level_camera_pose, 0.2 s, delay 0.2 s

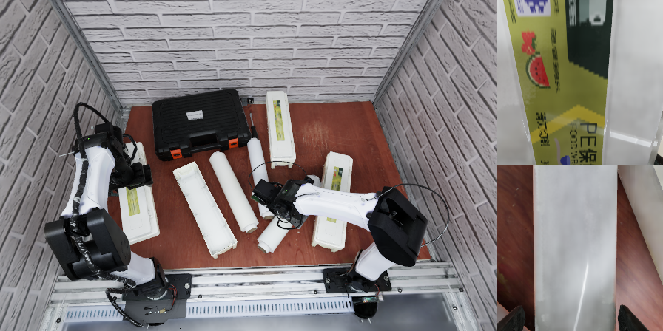R 152 826 322, 23 92 33, 78 2 -62, 75. L -347 735 355, -3 100 5, 94 1 34, 88. Camera 878, 1 86 51, 100 -1 0
R538706331523592533578502438075 L413684339497600505594501534088

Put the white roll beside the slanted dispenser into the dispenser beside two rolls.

R539710330525592531579499439075 L413684339497600505594501534047
